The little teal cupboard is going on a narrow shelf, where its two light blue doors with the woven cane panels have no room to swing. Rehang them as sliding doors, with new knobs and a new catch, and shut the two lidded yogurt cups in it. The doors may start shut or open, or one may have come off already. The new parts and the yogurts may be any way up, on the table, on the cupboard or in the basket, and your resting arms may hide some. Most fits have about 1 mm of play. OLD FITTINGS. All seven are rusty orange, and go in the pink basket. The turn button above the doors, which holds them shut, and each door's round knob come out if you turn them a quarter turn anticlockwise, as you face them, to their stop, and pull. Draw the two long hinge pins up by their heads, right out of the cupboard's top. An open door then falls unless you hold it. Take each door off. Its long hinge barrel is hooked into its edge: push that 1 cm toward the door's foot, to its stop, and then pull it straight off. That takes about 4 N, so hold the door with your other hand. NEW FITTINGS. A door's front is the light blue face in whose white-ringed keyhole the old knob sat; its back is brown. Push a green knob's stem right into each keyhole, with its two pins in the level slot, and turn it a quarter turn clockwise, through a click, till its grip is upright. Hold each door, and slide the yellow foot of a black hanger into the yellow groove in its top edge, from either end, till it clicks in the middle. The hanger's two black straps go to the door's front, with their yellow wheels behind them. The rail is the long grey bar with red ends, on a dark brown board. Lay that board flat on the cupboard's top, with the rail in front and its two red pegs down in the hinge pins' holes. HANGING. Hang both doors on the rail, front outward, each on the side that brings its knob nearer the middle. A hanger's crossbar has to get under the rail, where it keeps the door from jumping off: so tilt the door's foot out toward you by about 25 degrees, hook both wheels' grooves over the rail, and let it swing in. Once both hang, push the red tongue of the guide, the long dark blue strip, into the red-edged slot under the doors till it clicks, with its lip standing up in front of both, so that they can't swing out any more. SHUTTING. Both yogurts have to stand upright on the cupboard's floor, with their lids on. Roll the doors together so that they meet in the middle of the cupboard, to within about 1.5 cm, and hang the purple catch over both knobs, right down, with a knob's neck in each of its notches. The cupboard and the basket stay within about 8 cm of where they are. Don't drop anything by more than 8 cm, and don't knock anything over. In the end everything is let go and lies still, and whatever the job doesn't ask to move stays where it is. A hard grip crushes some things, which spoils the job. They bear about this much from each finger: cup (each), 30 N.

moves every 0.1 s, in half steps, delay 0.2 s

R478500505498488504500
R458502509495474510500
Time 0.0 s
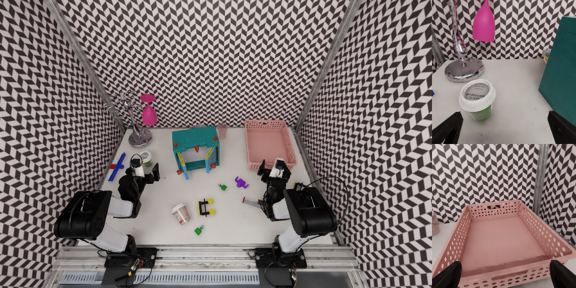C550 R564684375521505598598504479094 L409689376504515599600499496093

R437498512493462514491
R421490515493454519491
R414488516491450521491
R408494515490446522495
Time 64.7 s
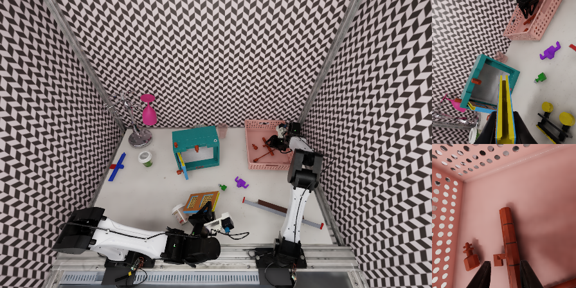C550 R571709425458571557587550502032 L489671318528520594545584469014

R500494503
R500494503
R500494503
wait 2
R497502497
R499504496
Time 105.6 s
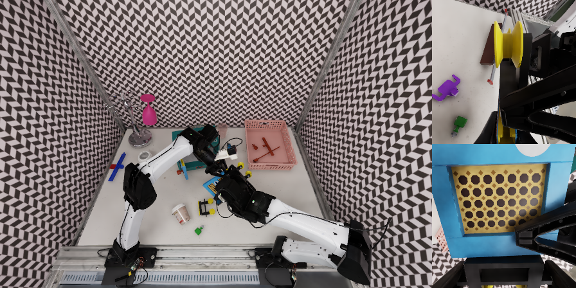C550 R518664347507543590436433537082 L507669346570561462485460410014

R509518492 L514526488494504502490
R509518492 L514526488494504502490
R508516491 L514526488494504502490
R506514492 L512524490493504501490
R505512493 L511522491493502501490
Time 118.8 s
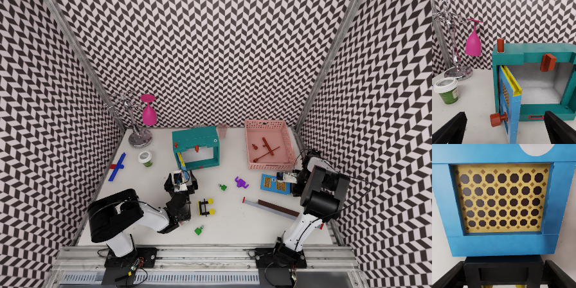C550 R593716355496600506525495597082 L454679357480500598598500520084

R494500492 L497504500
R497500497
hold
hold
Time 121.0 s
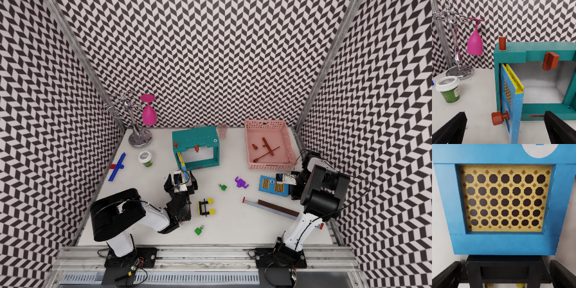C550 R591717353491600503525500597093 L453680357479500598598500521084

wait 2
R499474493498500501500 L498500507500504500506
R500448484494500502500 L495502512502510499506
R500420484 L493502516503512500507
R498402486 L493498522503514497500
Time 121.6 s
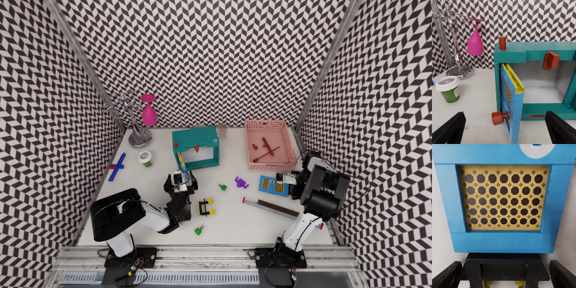C550 R591716353491600502525500597093 L453680357480500598598501520088

R494410484498500501500 L500492518505514496500
R479416484500502506500 L503492521505512496500
R463420487499504511500 L504490523506510495500
R455422494502504514500 L502490524506508495500
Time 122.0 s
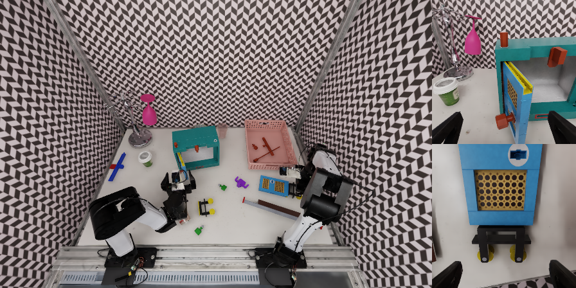C550 R592703354491600502525500597093 L451682360483501599599503517093

R439422502506506516493 L501490526505506496500
R424426507508508519493 L504488526503506495500
R411430510508508522500 L505486530505506493500
R430448507507508518500 L510486523505504493500
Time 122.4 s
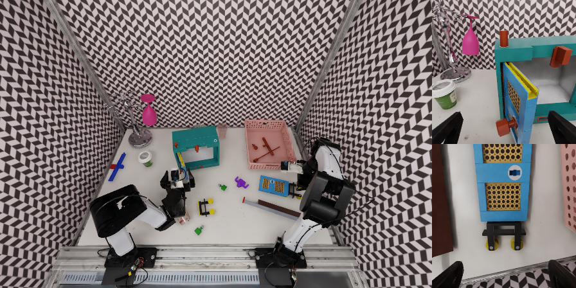C550 R588693354487599504527500596089 L449682363485500599599503515093

R431448509508508519500 L511486525505504493500
R427446510508508519500 L509486526503504495500
R416436516511508522500 L506486532503504495500
R432446513510506518500 L505488525503504495500
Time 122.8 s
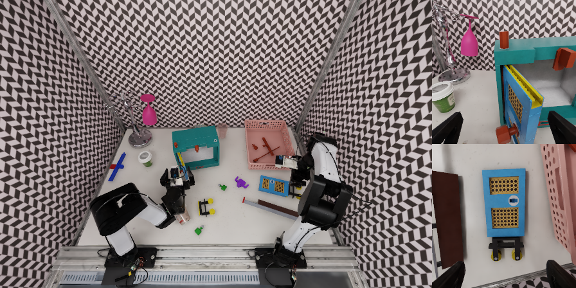C550 R578686356479598507529500596087 L449682366485500599599503515093

R433448510510508518491 L507488523503504495500
R427448513510510521491 L507488523503504495500
R412440517512508524495 L505486527505502493500
R431448514511506519500 L507486523505502493500
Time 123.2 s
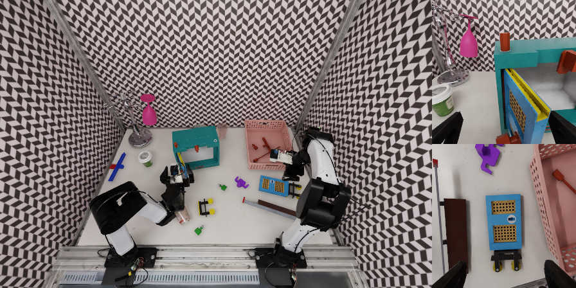C550 R569679358472596510531499595080 L448682368485500599599503515093

R431448514511508519495 L509488516505502493500
R425448514513510521495 L509488511505504493500
R411442519514508522500 L508488509505502493500
R429448516514506520500 L508486509505502493500
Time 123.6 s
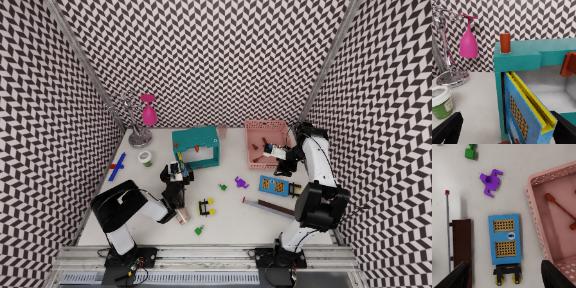C550 R560674361465593514533498594075 L448682370485500599599503515093

R430446523515508521495 L506486510505502493500
R426450524515510524495 L505488509505502493500
R413446530518510527500 L502492506503502495500
R427452523518506521500 L501496502
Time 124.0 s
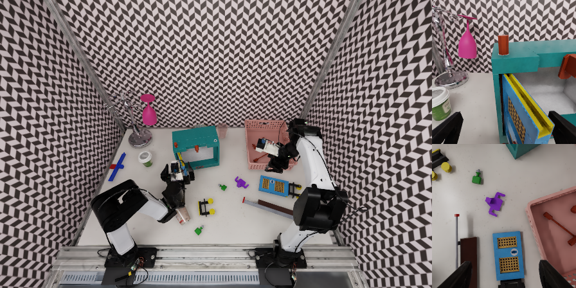C550 R549668362459589517535498594071 L449681371486500599599502514093

R427448525519508523495 L503494500
R423448529518508524495 L500496500
R408446531521508527500 L500496500
R426454527517506523500
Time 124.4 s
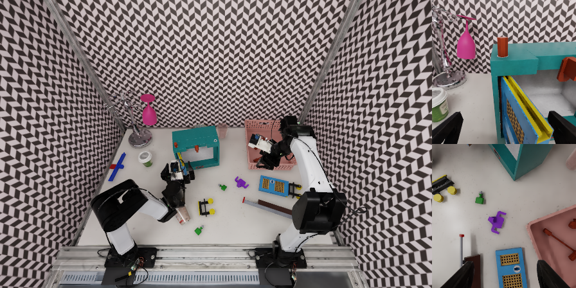C550 R539664364452585521538498593066 L449681372486499599599501514093

R427452528519508523494 L500498500500500500460
R423454529519508526494 L500498500500500500460
R407450532522508529500 L500498500500500500460
R424458522518504524500 L500500500500500500460
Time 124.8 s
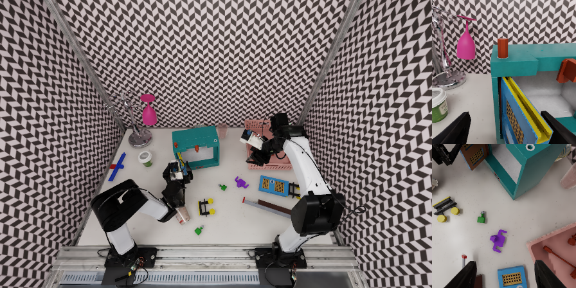C550 R529660367446580526540497591061 L449681372486499599599500514065

R424462525518506527495 L500500500500500500460
R421462528519508528495 L500500500500500500474
R407462530519508531500 L500500500500500500487
R420460524518504527500 L500500500500500500487
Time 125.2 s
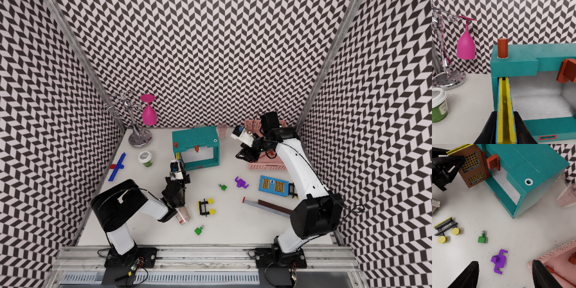C550 R518657370440574531543496590056 L449681372486499599599500514014

R423458529521506527494 L500500500500500500487
R418462530520506530494
R405466531522506531500
R424466525519506526500
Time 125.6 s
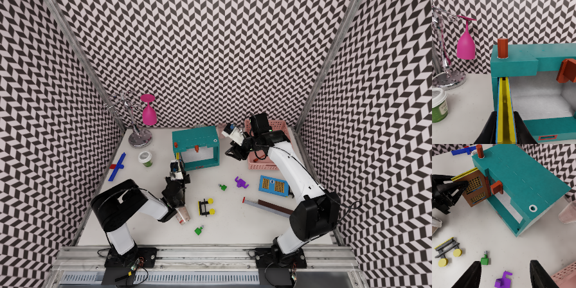C550 R506655373434566535545497589051 L449681372486499599599500514014

R427466531521508527495
R422470535522510529495
R408478537522510531500
R395482534522508531495
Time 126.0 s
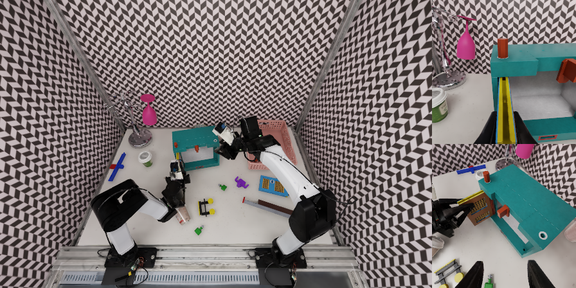C550 R495654374428557539546498589047 L449681372486499599599500514014

R396484539523510533495
R402484539521512534500
R403486538521510534495
R404486535521510534495
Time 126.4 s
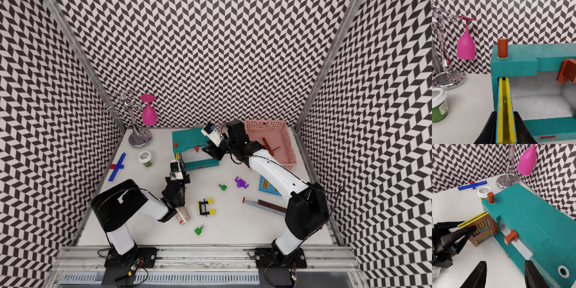C550 R480655376423548542547498588041 L449681372486499599599500514014

R410488530520510533500
R433484523519508528500
R446482520516508525500
R456482519517508523500
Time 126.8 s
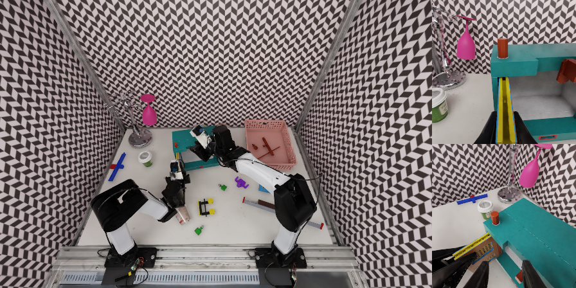C550 R466659379420538546549499587037 L449681372486499599599500514014

R455486515515506521500
R457492511513504518495
R462492508511504517500
R470488508510504515500
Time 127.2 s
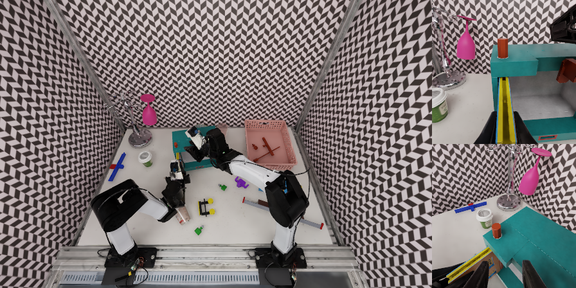C550 R460661381419532548551500586036 L449681372486499599599500514014

R471484506510504515500
R473482505510502515500
R473482505510502515500
R473480505511502517500
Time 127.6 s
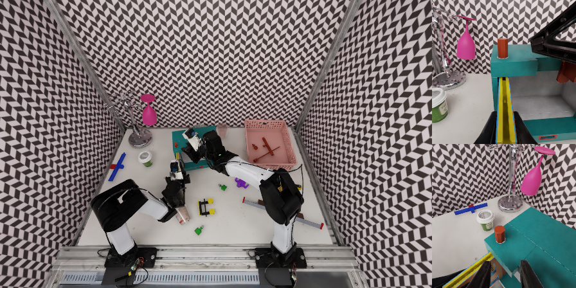C550 R457663382418531549551500586032 L449681372486499599599500514014

R475476505510502515500
R480472504510502515500
R484472503510502512500
R486468502512502514500
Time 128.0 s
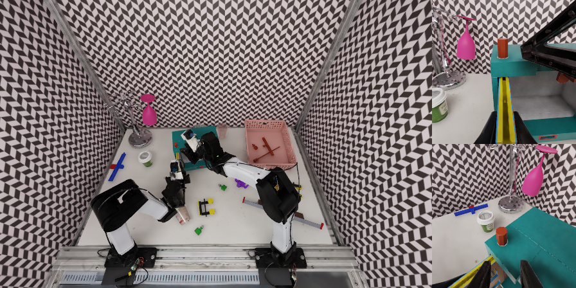C550 R455665382418530549551501586032 L449681372486499599599500514014

R486468502512502514500
R486470502510502512500
R487476500509500511500
R491482502506500508500
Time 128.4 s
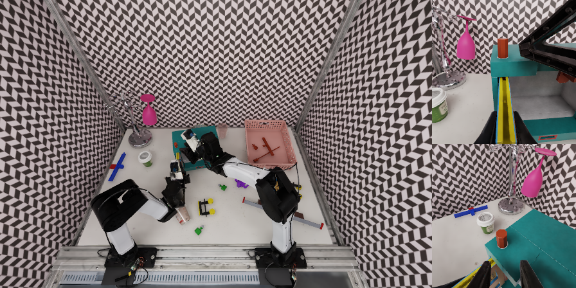C550 R454664382418528550552501586032 L449681372486499599599500514014

R497488503505500506500
R500492503
hold
hold
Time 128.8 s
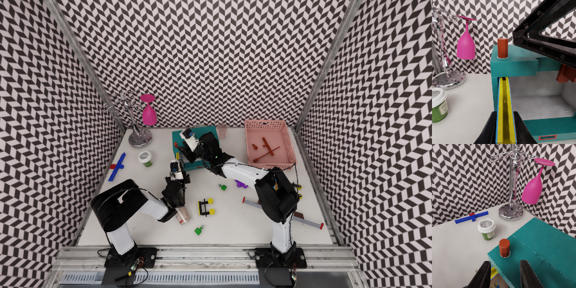C550 R453661382417523550552500586032 L449681372486499599599500514014

R502506499
R502508499
R502508499
R502508499
R502508499
R502506499
hold
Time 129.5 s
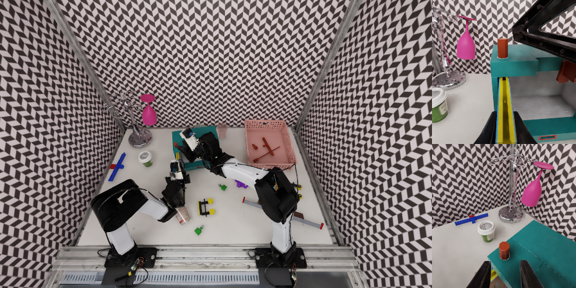C550 R453660383416522551552500586032 L449681372486499599599500514014

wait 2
R491506505
R482510510
R475510514
R469498516
R469480513
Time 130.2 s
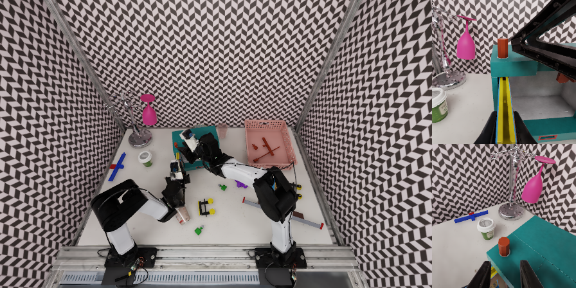C550 R452664383417524550552501586032 L449681372486499599599500514014

R477482510
R481484508
R481486511
R479484513
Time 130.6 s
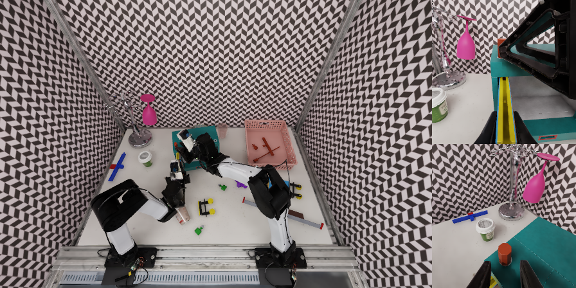C550 R449665385417524550552500586032 L449681372486499599599500514014

R476486512
R479486510
R484488506
R490490503
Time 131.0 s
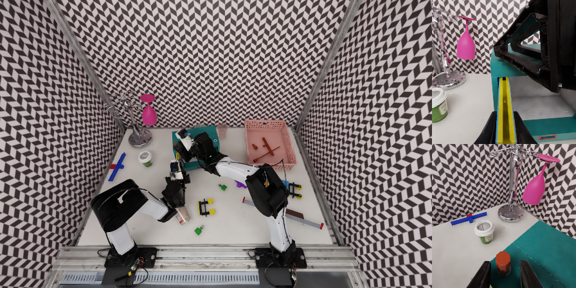C550 R447665386417523550552500586032 L449681372486499599599500514014

R494490502
R494490502
R494490502500502500495
R496490501500502500495
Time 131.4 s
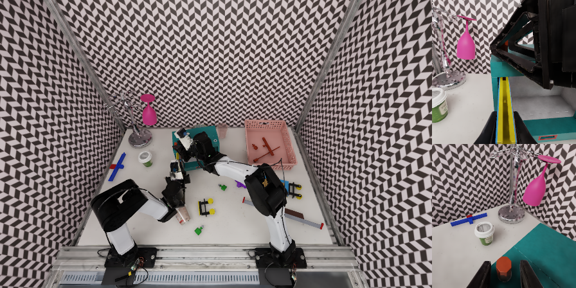C550 R446665387417523550552500586032 L449681372486499599599500514014

R497492500500500500494
R500494500500500500494
R501496502501500502494
R501496502501500502494
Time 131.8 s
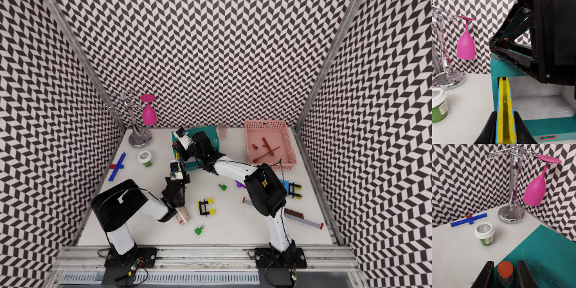C550 R445664387417523551552500585025 L449681372486499599599500514014

R501496502501500502494
R501496502501500502494
R500496500501500502494
R500496500501500502494
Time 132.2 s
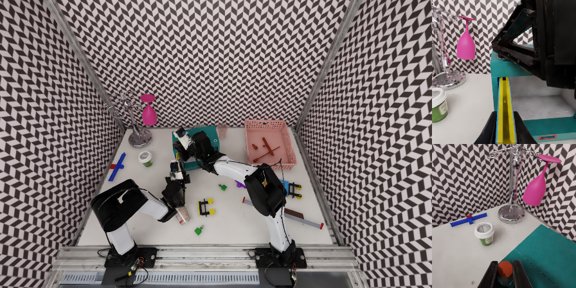C550 R445665387417524551552500585016 L449681372486499599599500514014

R500496500501500502495
R500496500501500502495
R500496500501500502495
R500496500501500502507
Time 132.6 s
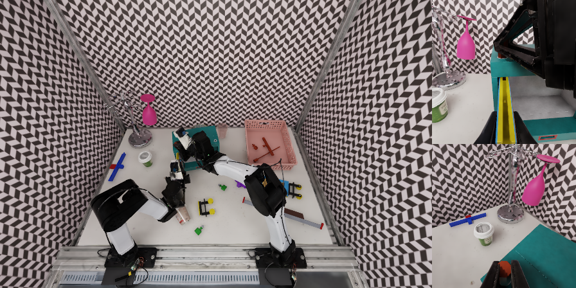C550 R445665387417524551553500585013 L449681372486499599599500514014

R500496500
hold
hold
hold
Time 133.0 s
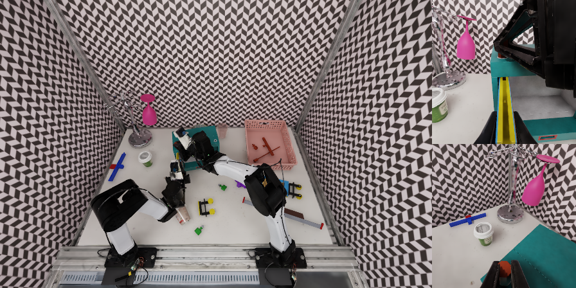C550 R445664387417524551553500585013 L449681372486499599599500514014

R502486499
R500474497499500498500
R502452496
R503430495496500495500
R505404493
R506374492497500500500
R506344492
R506322492505500509500
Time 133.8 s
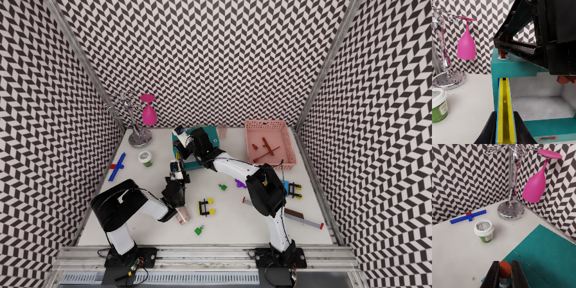C550 R445663387419531550553501585014 L449680372486499599599500514014

R508308491509500511500
R509308489509500511500
R509304492512500514500
R508326494510500512500
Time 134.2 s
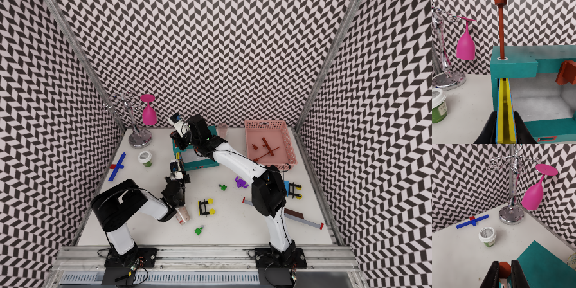C550 R444644388419532549552502585014 L449680372487499599599500513014

R505422496
R501512502488500489500
R497574505480500480500
R495576507482500482500
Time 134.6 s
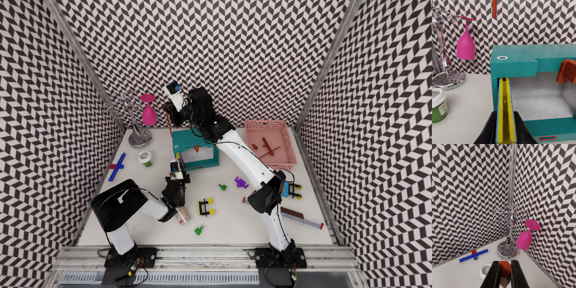C550 R446607386416511553553497585013 L449680372487499599599500513014

R498552504487500488500
R503534500491500489500
R503526500494500492500
R500520500495500494500
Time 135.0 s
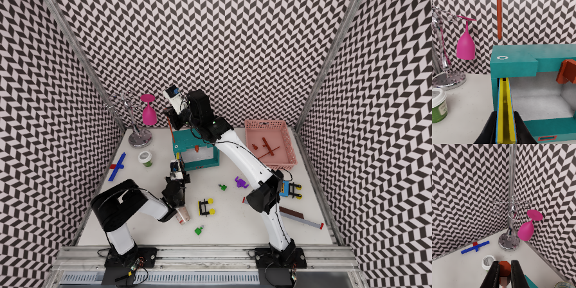C550 R445614387417519552553499585014 L449680372487499599599500513014

R500512500
R498506501
hold
hold
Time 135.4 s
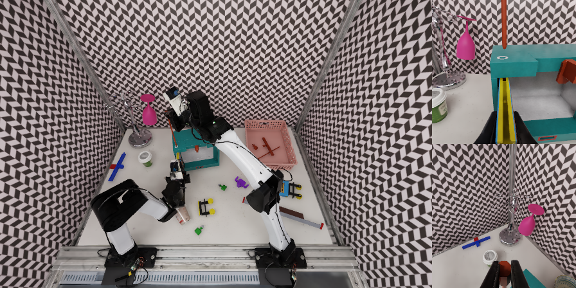C550 R445617387417523551553500585014 L449680372487499599599500513014

hold
R502492499
R502488499
R502488499
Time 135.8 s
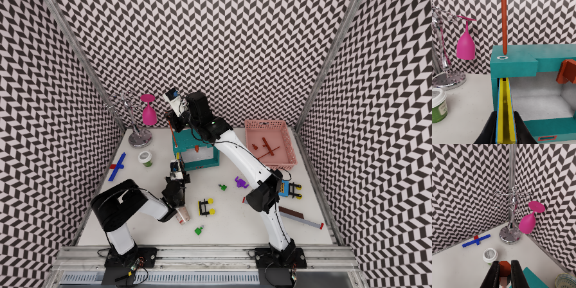C550 R445618387417524551553501585014 L449680372487499599599500513014

R502488499
R502488499
R523484478507502489500 L499498493
R545482457510506478500 L498494488498498501490
R567476440514508470500 L497492484
R581462423515508466500 L497488481
R586456422517506464500 L497484479
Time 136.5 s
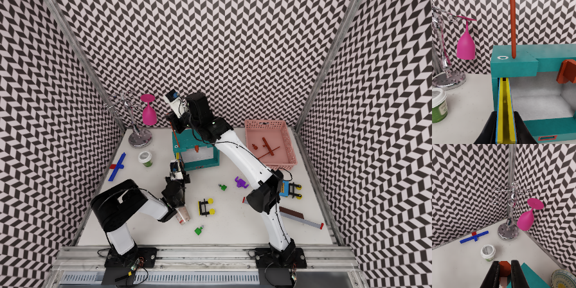C550 R447620386419529552553496585014 L449680372487499599599500513014

R586468429516506463500 L498486476
R589490437512506458500 L498486473
R585504446509506458500 L497486471503496497490
R589514447509504455500 L498484470505496496490
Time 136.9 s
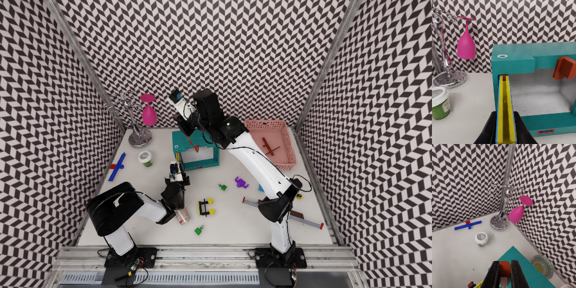C550 R458611375425534557554481582014 L449680369487500599599502513014

R593516449508502454500 L498484467505494496490
R586514453507502459500 L498484470505494496490
R592518460508500457500 L497482469505494496490
R596524465509498455500 L494476468506494495490
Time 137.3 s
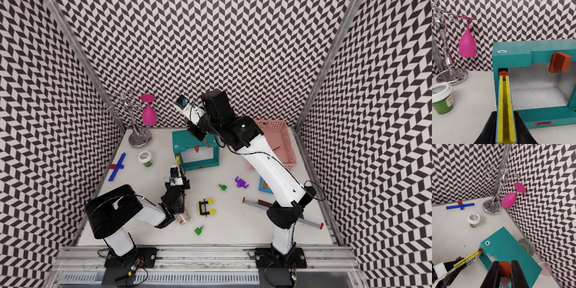C550 R470611369433544560550467580014 L450681364487501599599503513014

R584526473506498461500 L494474471506496492490
R591536483505498459500 L495468470505496493490
R592542490506498458500 L495466467505496496490
R586544493503496461500 L497470469
